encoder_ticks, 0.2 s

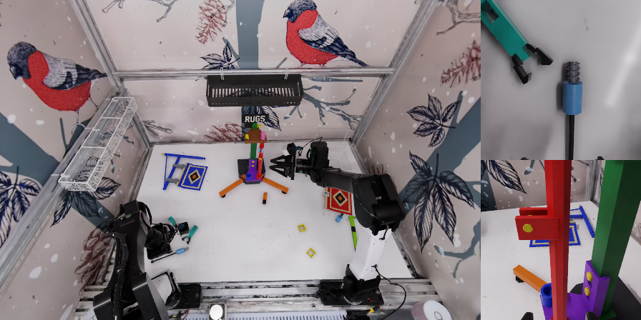R joints 10 113 67 22 -64 -21, 437 -75 181, 24 96 -16, 97 -24 0, 30. L joints 26 61 37 -66 16 96, 150 326 80, 12 -22 -97, -94 -34 -4, 35. Camera -126 65 876, 65 -1 -76, -2 -100 -1
2163,3331,2814,2298,1318,1810,30,2339,2740,2472,1303,2229,3139,35

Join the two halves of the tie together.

2163,3331,2814,2298,1318,1810,30,2361,2754,2491,1260,2261,3169,37
